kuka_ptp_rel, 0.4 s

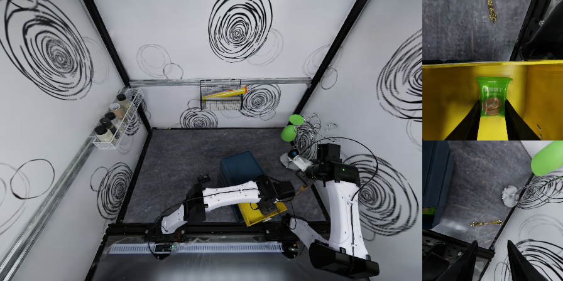R joints -16 56 73 -78 0 -54, 200 -359 268, 46 -12 -88, 52 -77 38, 49. L joints -82 128 127 -75 -3 -8, 88 -176 168, 10 -24 -96, -95 -31 -2, 38. Camera -129 73 893, 65 -1 -76, -1 -100 0

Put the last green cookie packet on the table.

R: GRIP(50.0)
L: PTP_REL {A1 -0.07, A2 -0.79, A3 2.69, A4 -2.45, A5 0.26, A6 -0.06}
L: GRIP(36.2)
